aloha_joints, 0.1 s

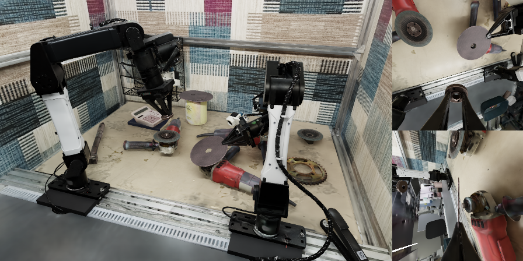R joints 6 113 73 -89 -59 -53, 234 -138 131, -41 82 -39, 31 -28 -91, 2. L joints -60 85 96 -83 3 -51, 146 39 264, 9 -29 -95, -18 -95 27, 20. Camera -531 -268 600, 84 26 -48, 29 -96 -1
[-1.040, 1.492, 1.676, -1.452, 0.059, -0.884, 0.22, 0.100, 1.970, 1.273, -1.555, -1.026, -0.928, 0.02]

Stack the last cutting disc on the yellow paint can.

[-1.040, 1.492, 1.676, -1.452, 0.059, -0.884, 0.00, 0.096, 1.863, 1.274, -1.548, -1.005, -0.907, 0.00]
